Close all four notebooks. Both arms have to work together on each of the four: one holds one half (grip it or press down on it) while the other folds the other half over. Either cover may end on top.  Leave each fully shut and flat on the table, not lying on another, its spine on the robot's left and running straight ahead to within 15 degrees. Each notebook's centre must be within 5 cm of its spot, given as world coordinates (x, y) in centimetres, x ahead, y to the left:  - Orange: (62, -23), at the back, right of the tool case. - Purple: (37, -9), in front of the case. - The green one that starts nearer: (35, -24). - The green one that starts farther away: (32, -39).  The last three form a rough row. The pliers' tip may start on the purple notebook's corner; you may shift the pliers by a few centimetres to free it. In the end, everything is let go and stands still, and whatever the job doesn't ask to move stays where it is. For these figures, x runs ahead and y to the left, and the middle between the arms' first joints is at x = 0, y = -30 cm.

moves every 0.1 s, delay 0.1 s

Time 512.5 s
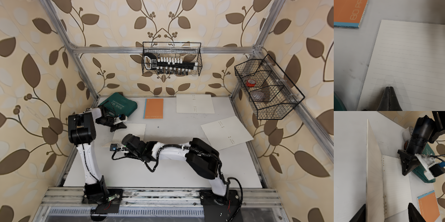C550 R444690347439557556511437577050 L429718392572569512511505401000

R505529485507496490489 L496511491494500504500
R505529485503496490500 L496511491494500504500
R505530485500495490500 L496511490494500504500
R505533483498495490500 L496511490494500504500
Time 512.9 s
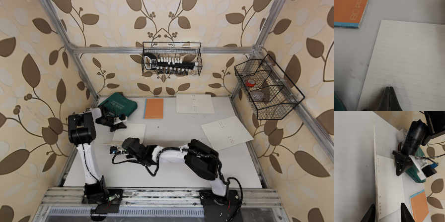C550 R444689348440550562512429569034 L429718392572569512511505401000

R506535482496495489500 L496511491494500504500
R506536481496495489500 L496511490494500504500
R505533483496495490500 L496511491494500504500
R505528488496496491500 L496511491494500504500
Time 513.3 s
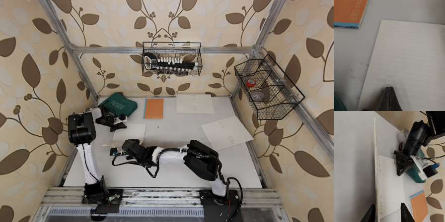C550 R444691346440551562509428569034 L429718392572569512511505401000

R504521494497497493500 L496511490494500504500
R503516498497499495500 L496511491494500504500
R502511499498499497500 L496511490494500504500
R501506500 L496511490494500504500
